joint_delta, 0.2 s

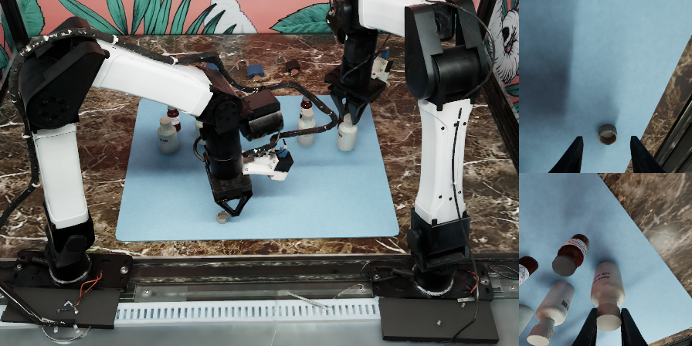R joints 18 109 87 -68 0 59, 335 -184 88, -2 0 -100, -64 -77 1, 22. L joints -61 96 60 -51 1 10, 136 41 48, 1 -6 -100, -96 -29 1, 44. Camera -576 -33 862, 69 2 -72, 3 -100 0

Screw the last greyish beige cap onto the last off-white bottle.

R500500500500500500478 L499506493472491493499
